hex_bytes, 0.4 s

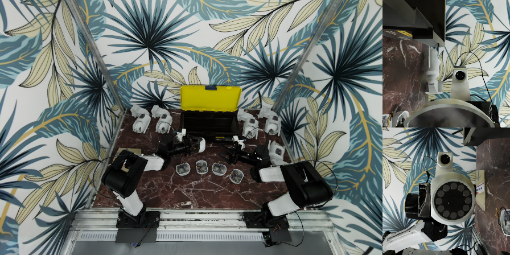R 158 710 414, -94 1 35, 0 100 -1, 79. L 44 717 458, 93 11 36, 11 -99 2, 62. Camera 884, 0 79 62, 100 0 0

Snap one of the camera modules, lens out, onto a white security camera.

8008008008008008001DB7EE7B288D7867E577E71F
